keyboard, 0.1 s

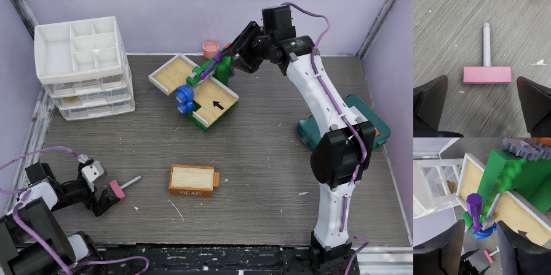R 68 715 657, -49 61 62, 65 73 -21, 39. L -276 937 361, 71 48 52, 58 3 -82, 83. Camera 980, 0 87 49, 100 0 0

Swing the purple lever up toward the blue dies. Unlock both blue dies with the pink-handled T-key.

R> x1 L> x1
